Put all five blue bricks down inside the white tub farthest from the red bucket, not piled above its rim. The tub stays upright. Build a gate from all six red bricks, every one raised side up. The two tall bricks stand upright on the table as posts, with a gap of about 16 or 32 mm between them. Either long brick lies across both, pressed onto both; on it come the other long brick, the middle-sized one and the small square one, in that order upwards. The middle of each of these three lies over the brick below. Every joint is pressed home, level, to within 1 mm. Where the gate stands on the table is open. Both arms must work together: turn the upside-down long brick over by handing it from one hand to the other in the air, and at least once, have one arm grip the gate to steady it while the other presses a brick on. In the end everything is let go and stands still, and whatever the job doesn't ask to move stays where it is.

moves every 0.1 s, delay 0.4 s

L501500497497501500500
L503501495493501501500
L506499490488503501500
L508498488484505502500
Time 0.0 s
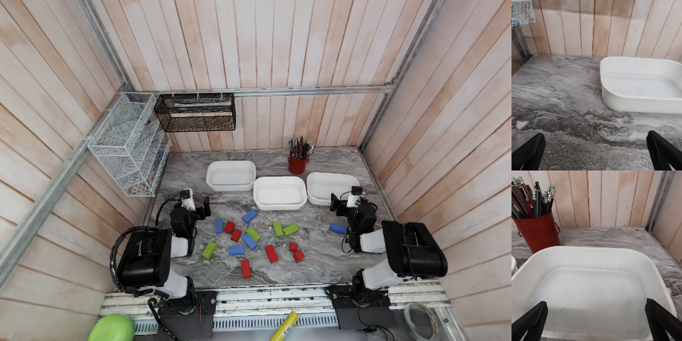C551 R598698377501524597600504498095 L438699375502527596600492500095

L510500486480509503495
L513506483476513504495
L514513478473516505495
L515516475473518505500
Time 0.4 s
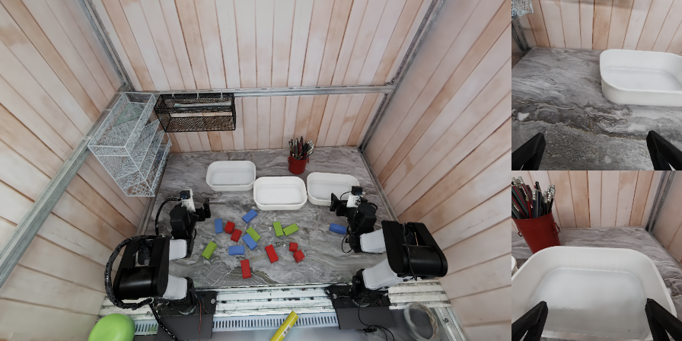C551 R598698377501524597600504498095 L439699372502533594600492500095

L514514474476520505500
L514511474479522505500
L514506475482524506500
L514502477485526506500
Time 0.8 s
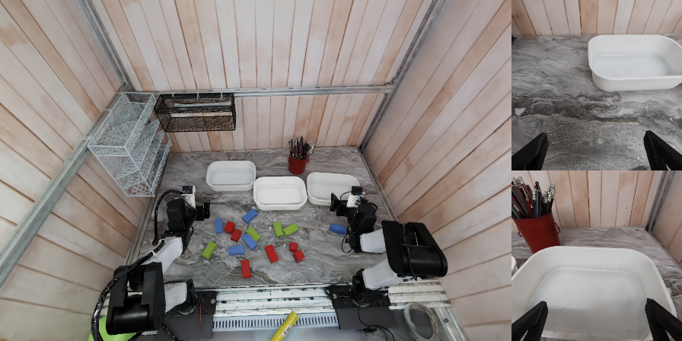C551 R598698377501524597600504498095 L442697369511550586599495491089

L514500479488527505500
L514502479489528505500
L514504479490529504500
L514502480492530504500
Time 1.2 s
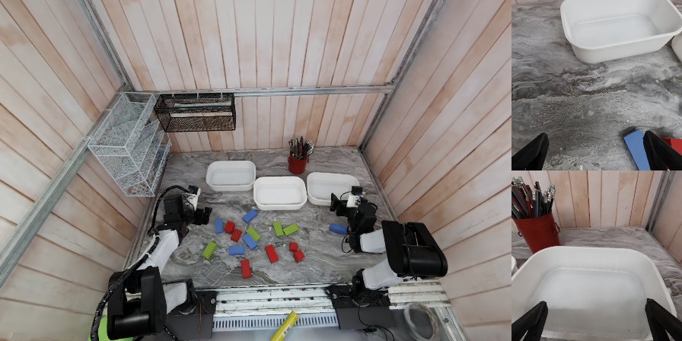C551 R598698377501524597600504498095 L445700363522567571596497473089

L514500481494530503500
L514499482495530503500
L514499483496530502500
L513499484497530502500
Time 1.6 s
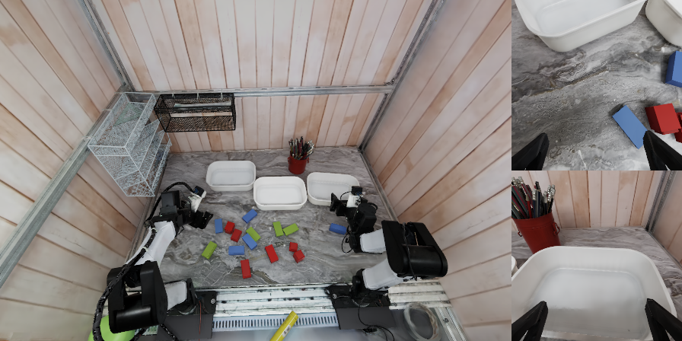C551 R598698377501524597600504498095 L448700358534576556587498450089

L513499484498530501500
L513499485499529500500
L513499486499528499500
L512500487499528499500
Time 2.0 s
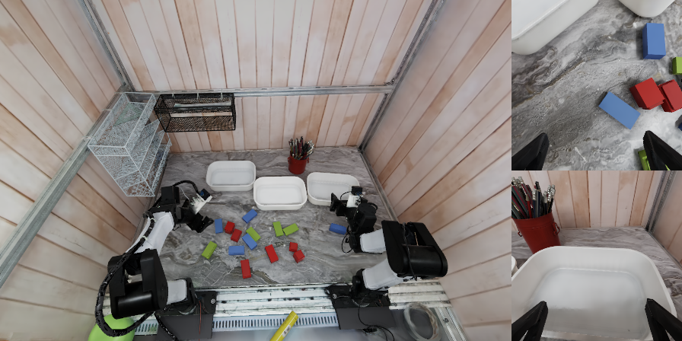C551 R598698377501524597600504498095 L450702355543581541570499429089

L511498490499522498500
L511498491499521498500
L512498491499522497500
L511498493499520497500
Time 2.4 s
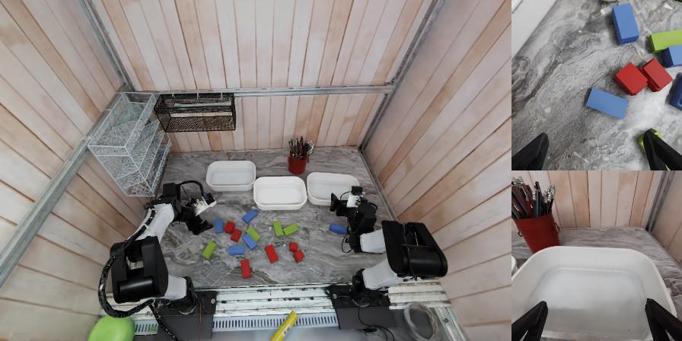C551 R598698377501524597600504498095 L453703352549583527549500413089

L512498492499518496500
L510496492498512496500
L509495493498508496500
L508494494498505496500
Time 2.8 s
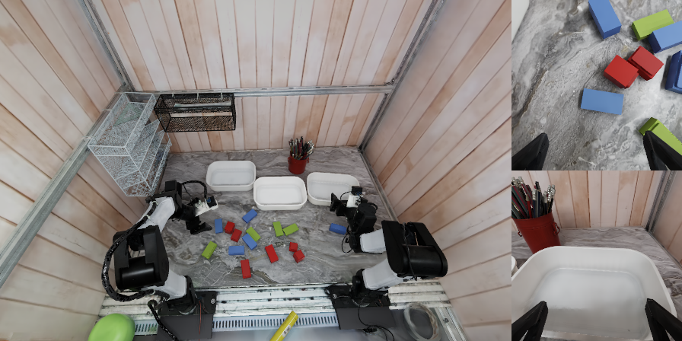C551 R598698377501524597600504498095 L453705352551584518531501405089

L508494494498503495500
L507494495497502495500
L507494495497502495500
L506495496498501496500
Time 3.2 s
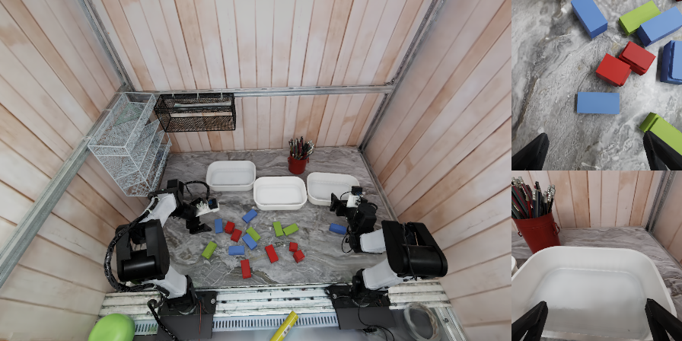C551 R598698377501524597600504498095 L454705351552584513521502402089

L505497497498501497500
L503498498
L502499499
hold
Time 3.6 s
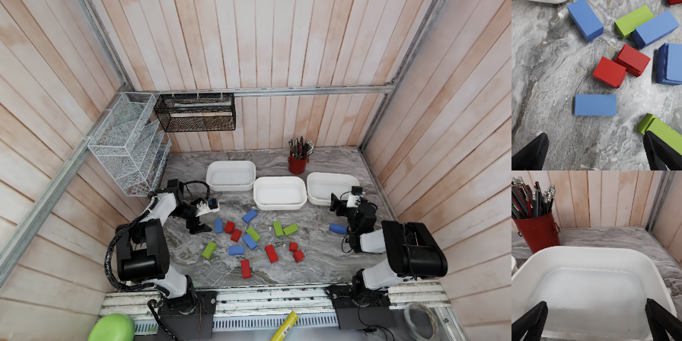C551 R598698377501524597600504498095 L455705350554583511519501402089

hold
hold
hold
R500496500496501500500 L501509502
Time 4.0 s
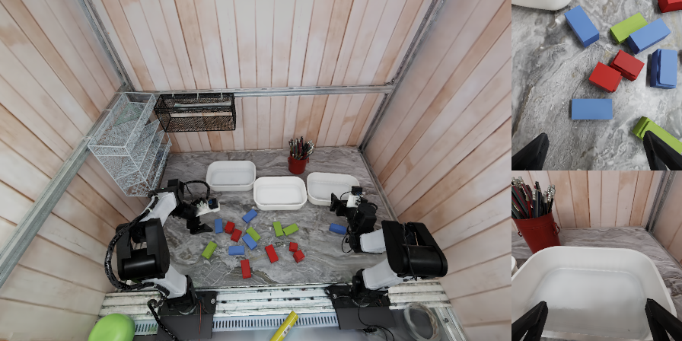C551 R598698377501524597600504498095 L456704350556582509518499402089

R500492499493502500500 L503518504
R500482497487504500500 L506529506
R499478495481505500500 L508538506
R497486486473506501495 L508536506
R497500476466508502495 L507531507
R497517465461509504494 L505523508503498501500
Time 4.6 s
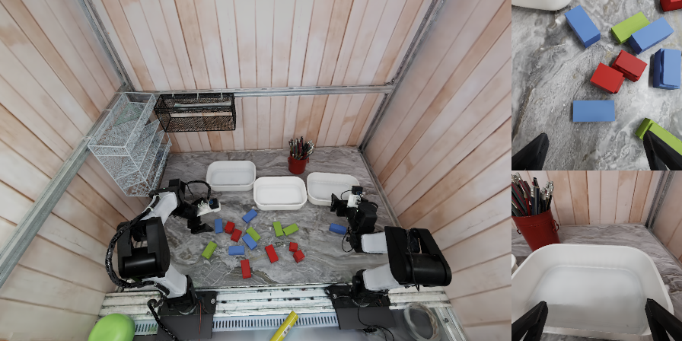C551 R598696376502527596600503497095 L457706351556582509517499401089

R497523458460509504500 L505519506502497501500
R498522454461510504500 L504516504501497501500
R497518453464510504500 L503515502
R496514454466510504500 L502513500
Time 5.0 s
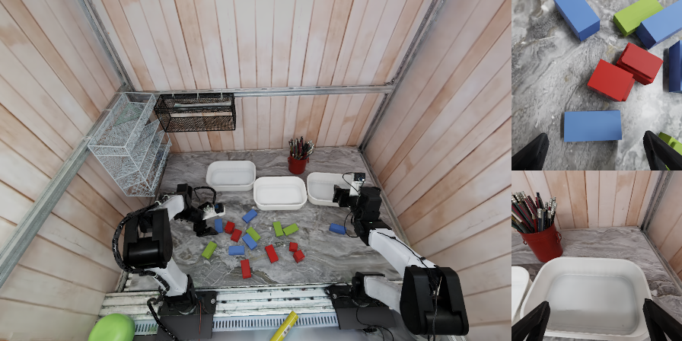C551 R596683376505540592600502494090 L460716351557582507515498401089

R497514454467510504500 L501512499
R497517455467510504500 L500510498499498501491
R497519455467510504500 L499508498499498501491
R496521458468509505500 L498507497499498501487
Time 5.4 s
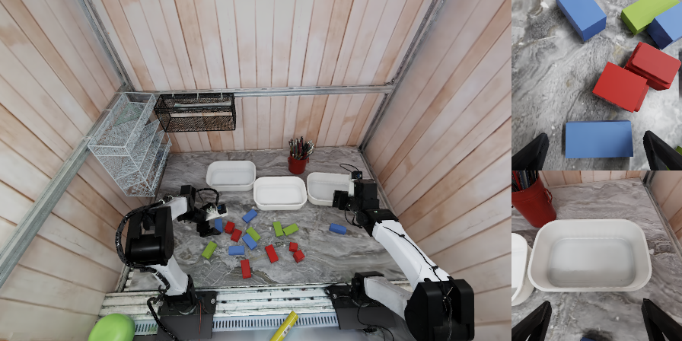C551 R594686366508568573599503487088 L462719353557582509516500401089

R496522461470509505500 L498506497498498501491
R496522468473508506500 L499507496498498501460
R496522474475507507500 L498506496498498501460
R496518482479507507500 L498506496498498502460
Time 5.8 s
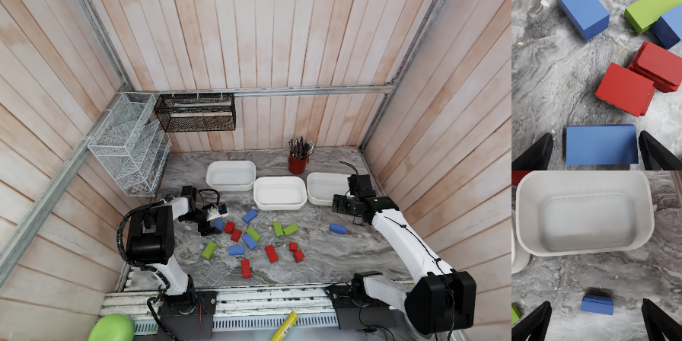C551 R592690356509587549598501479088 L462720354557582510516501401079

R497515487482506506500 L498506495498499502460
R498509491486505505500 L498506495498499502460
R499506492489505504500 L498506495
R499501494493504503500 L498501495
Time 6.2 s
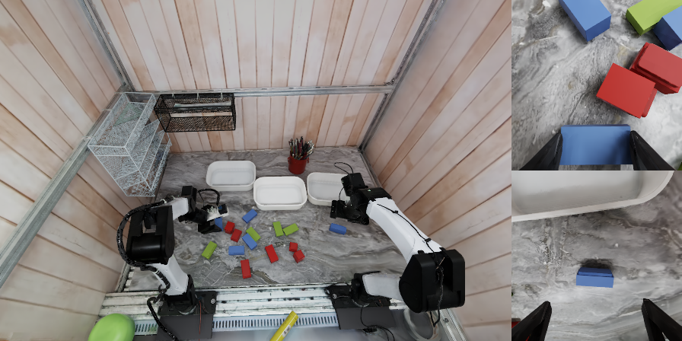C551 R591698348508597524596499473088 L463721354557581510517501401062

R500499494495503502500 L498495495
R500497495497502502500 L497482496499496502490
R501496495497502501500 L497469496499493502490
R501496496497502501500 L498457505500488502490
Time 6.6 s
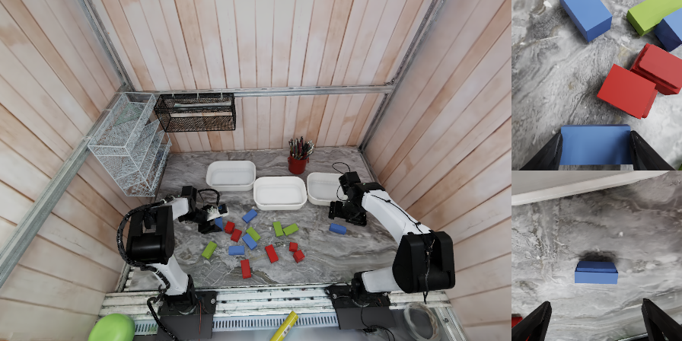C551 R591703347504599511596499470088 L463721354557581510517500402062

R501496496497502501500 L499451515501484502490
R501498496498502501500 L498458519501484502490
R500500496 L498465528500482501490
R500501497 L497471535500479501490
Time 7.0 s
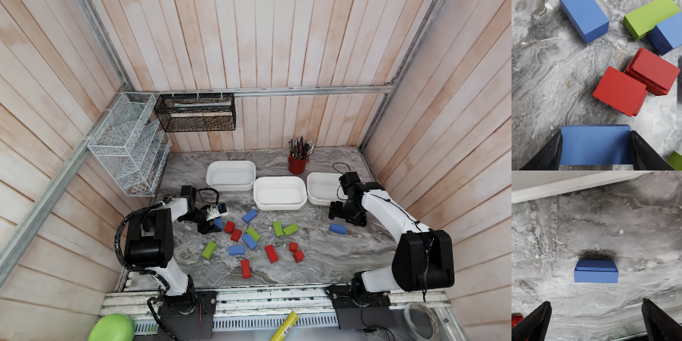C551 R591703347504599510595500470088 L462717352557582511521498402062

L498475536500480501490
L498479543501479501490
L497484548501478502490
L496488546502479502490
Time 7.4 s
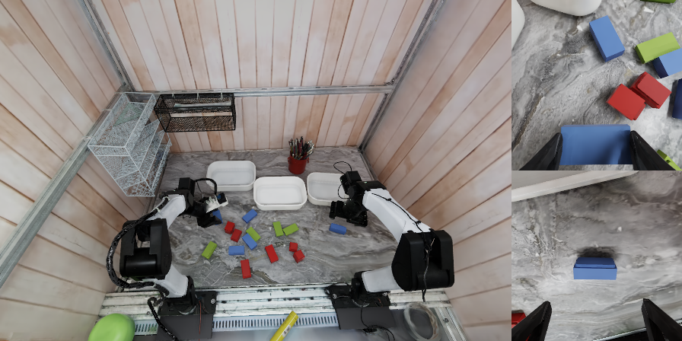C551 R591702346503600508595500468088 L463706357554582518535498406062

L496488550504478502490
L495488554504477502490
L495488552505479502490
L495487555506478502490
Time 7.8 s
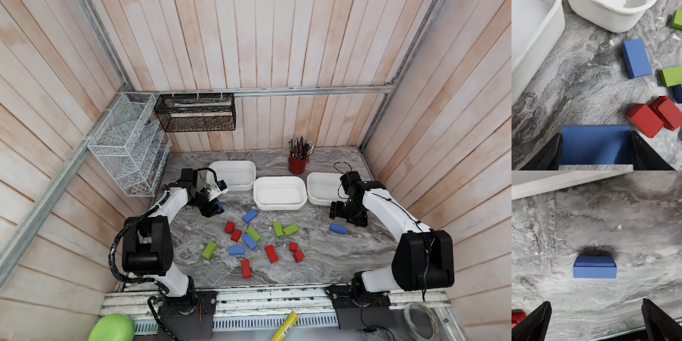C551 R591702346503600508595500468088 L464702367549583525551496414062

L495487555506477502490
L496487553506479501490
L495487555506478501490
L494487556506476501490
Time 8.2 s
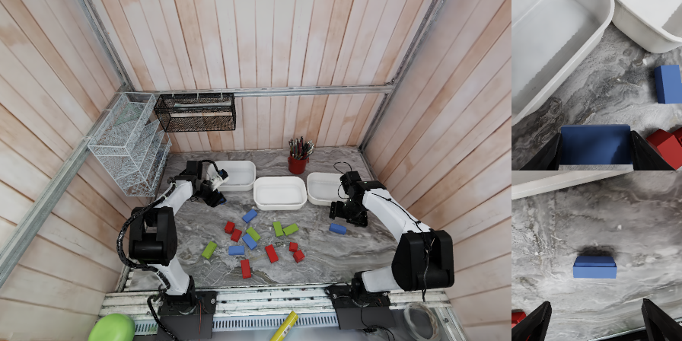C551 R591702346503600508595500468088 L464702379543584533567495426062

L495486552506478502490
L495488554506477502490
L495490554506476502490
L493491550506478502490
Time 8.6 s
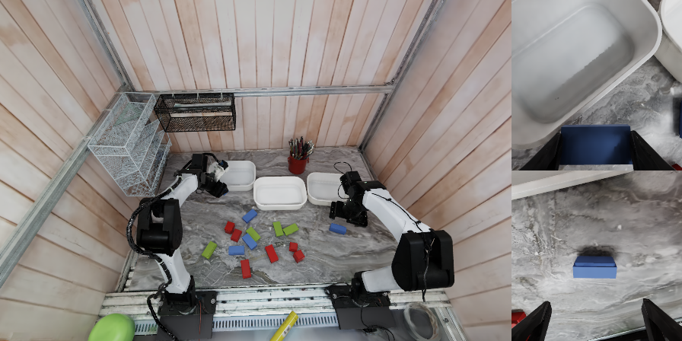C551 R591702346503600508595500468088 L464702390536585539578495437062

L493496549505477502490
L493500550505476502490
L493499546506478502490
L493509539505478502490
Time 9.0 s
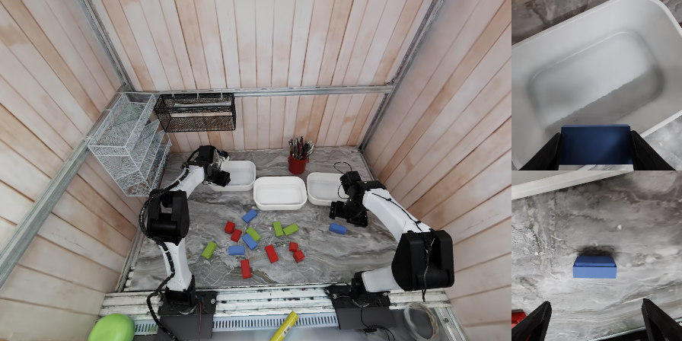C551 R591702346503600508595500468088 L464703405526585546590497456062

L492513534504478502490
L492508531505481502490
L492508526506483502490
L492505520507485502490
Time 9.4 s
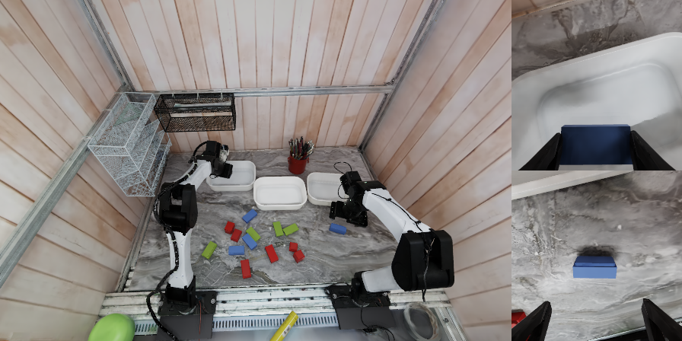C551 R591702346503600508595500468088 L465707417516585550596497473062

L493502520508487502490
L494502518508489502490
L494503516507492502490
L494503514507493502490
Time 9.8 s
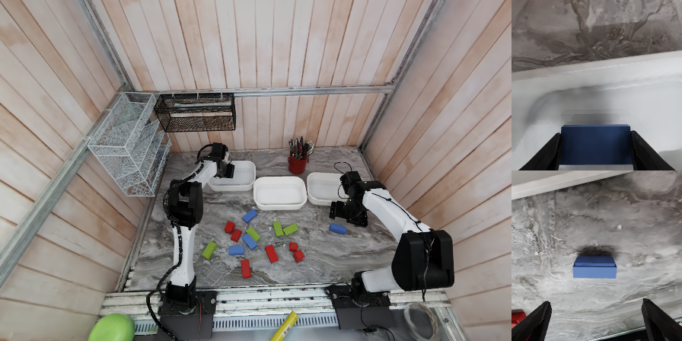C551 R591702346503600508595500468088 L464715421508587549599498487062

L494501512506495502490
L494503510506496502490
L495504510505496503490
L495505510505497503490
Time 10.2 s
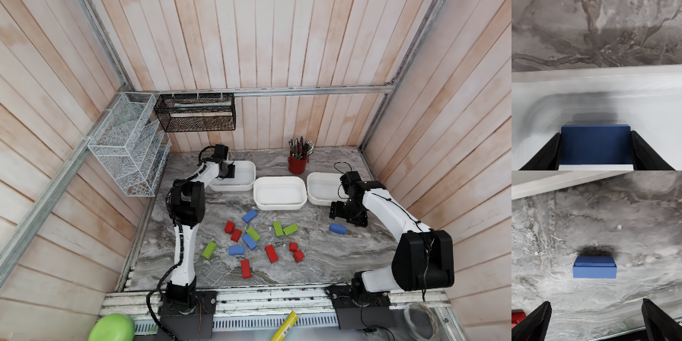C551 R591702346503600508595500468088 L464717423504586551600498496062

L495503510505497503490
L495504509504497502490
L494504508504497502490
L494504507503497502490
